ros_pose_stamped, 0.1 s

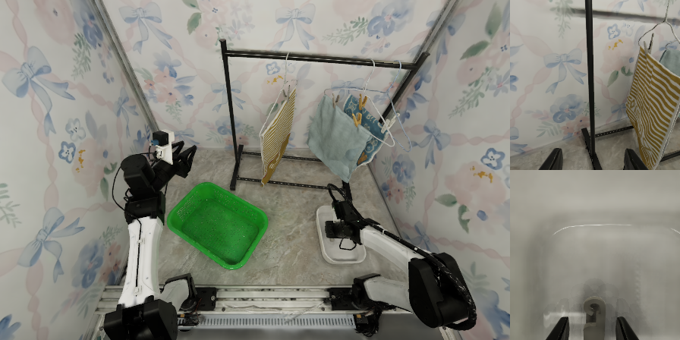R 251 -262 33, 39 1 -92, 0 -100 -1, 34. L 361 286 413, 90 -43 -1, -43 -90 1, 43. Camera -119 76 893, 63 -1 -78, 0 -100 1
right_pose: {position: {x: 0.2513, y: -0.2621, z: 0.0326}, orientation: {x: -0.980, y: 0.002, z: -0.197, w: 0.004}}
right_gripper: {position: 0.0342}
left_pose: {position: {x: 0.3612, y: 0.2859, z: 0.4134}, orientation: {x: 0.693, y: -0.152, z: 0.686, w: 0.160}}
left_gripper: {position: 0.0430}

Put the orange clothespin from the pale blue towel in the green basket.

right_pose: {position: {x: 0.2514, y: -0.2626, z: 0.0376}, orientation: {x: -0.980, y: 0.003, z: -0.198, w: 0.001}}
right_gripper: {position: 0.0344}
left_pose: {position: {x: 0.3612, y: 0.2859, z: 0.4133}, orientation: {x: 0.693, y: -0.152, z: 0.686, w: 0.160}}
left_gripper: {position: 0.0440}
